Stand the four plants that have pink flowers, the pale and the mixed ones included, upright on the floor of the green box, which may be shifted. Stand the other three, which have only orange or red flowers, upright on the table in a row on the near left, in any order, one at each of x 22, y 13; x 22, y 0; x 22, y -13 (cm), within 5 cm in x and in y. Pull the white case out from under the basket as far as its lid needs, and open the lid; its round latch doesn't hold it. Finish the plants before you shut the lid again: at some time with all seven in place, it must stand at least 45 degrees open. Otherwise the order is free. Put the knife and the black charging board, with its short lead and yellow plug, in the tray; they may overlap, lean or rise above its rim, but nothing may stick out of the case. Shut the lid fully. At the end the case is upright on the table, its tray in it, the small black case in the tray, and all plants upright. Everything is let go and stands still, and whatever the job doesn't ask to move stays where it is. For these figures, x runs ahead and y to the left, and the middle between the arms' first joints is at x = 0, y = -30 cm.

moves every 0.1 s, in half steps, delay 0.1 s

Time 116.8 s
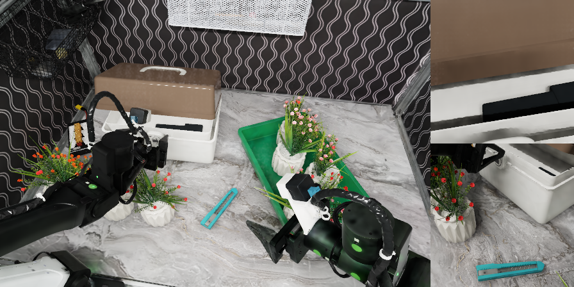C552 R520618307434537566571501571100 L456634364518531593597509478079

L491474500521486483500
L494474499521488483500
L495478498518490484500
L495484496518490484500
L495478498515490485500
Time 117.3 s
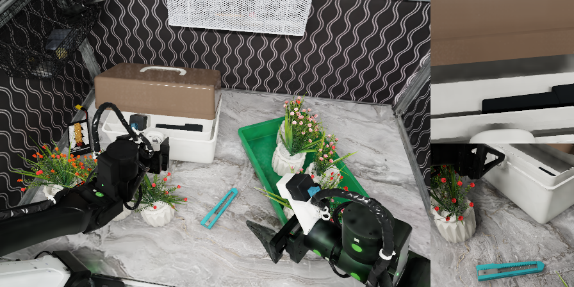C552 R520618307434537566571501571100 L456637364515527595598505483079

L494474499515492487500
L493468501516494489500
L493470501516494489500
L493472501513496490500
L493476501512496492500
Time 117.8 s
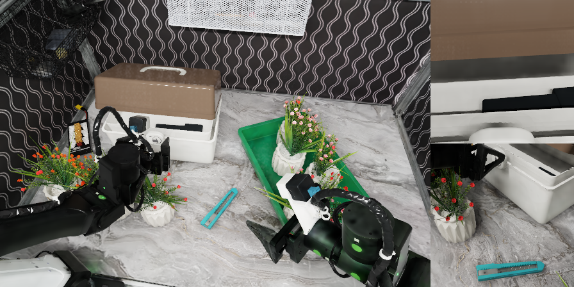C552 R520618307434537566571501571100 L456637363513524596599503485079

L496478500510496493500
L496480500509498495500
L498484499506498496500
L498490499
L498494499
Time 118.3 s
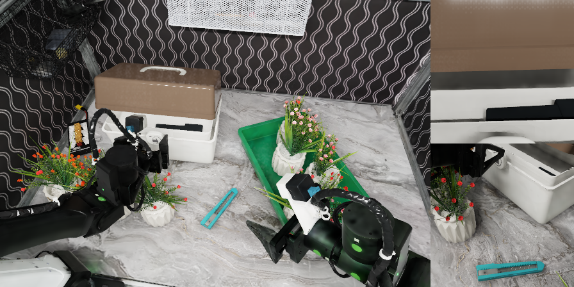C552 R520618307434537566571501571100 L455634364512519597599501487079

hold
hold
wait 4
L501504507
L503506517
L506508540
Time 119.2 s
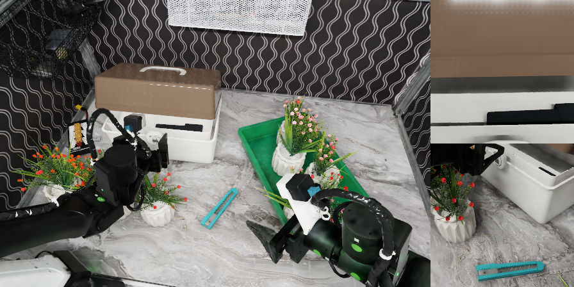C552 R520618307434537566571501571100 L455634364512518598599500488079

L508508560
L512492571
L519472570506504496500
L522452560511504496500
L520442555511504496500
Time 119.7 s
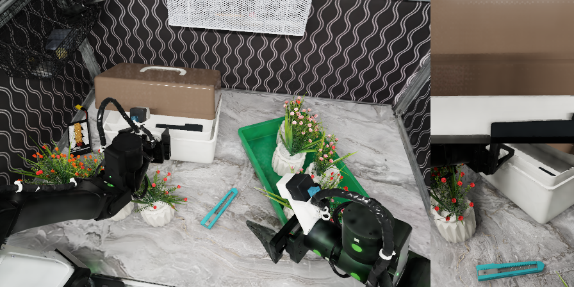C552 R520618307434537566571501571100 L455637373510522597599501489079

L517434551505504498500
L512434551497504501500
L510440551487504505500
L510432551483502503500
L511428553482502501500
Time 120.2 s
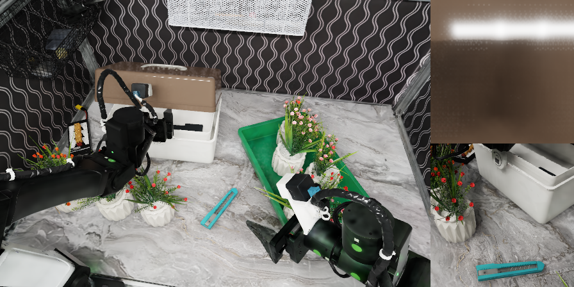C552 R520618307434537566571501571100 L457626382511522597599501489079

L511436553479504502500
L512450558479504502500
L511456559479504502500
L512460562479502502500
L511464564479502502500
